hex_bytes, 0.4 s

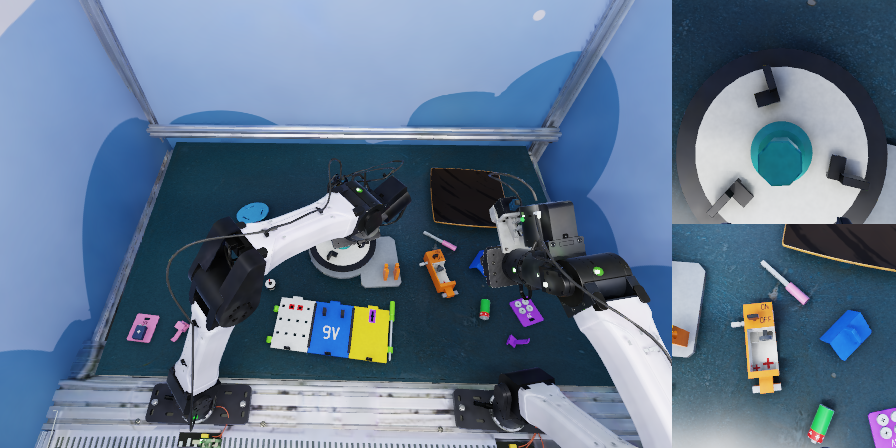R 295 628 348, -8 82 57, 99 0 14, 23. L 23 721 475, -14 87 48, 96 -1 28, 41. Camera 847, 0 82 57, 100 0 0

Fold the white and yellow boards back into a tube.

800800800800800800BEA7267727797ED6928E1704
